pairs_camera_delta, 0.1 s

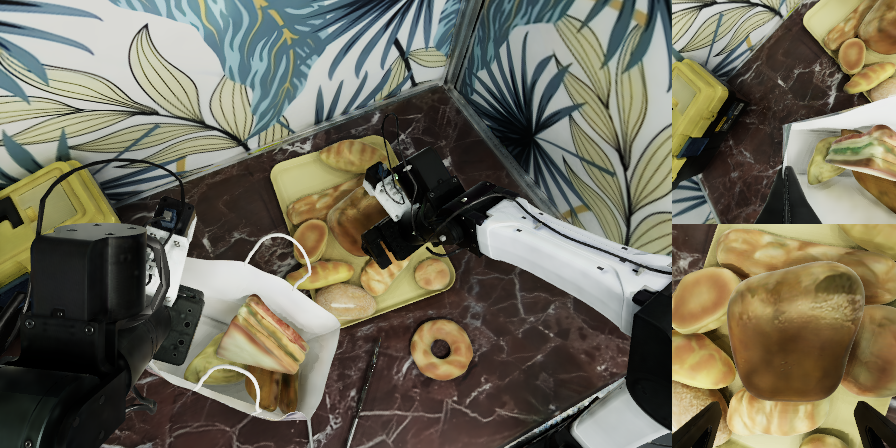R 91 17 751, -34 14 93, 77 -52 36, 95. L -190 74 478, -12 -15 98, 93 32 16, 2. Camera 774, -1 -46 -89

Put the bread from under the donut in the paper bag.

R: position x=-4 y=-3 z=+6 rotation rx=+0.8 ry=-0.9 rz=+1.1 grip=+1 | L: grip=-2
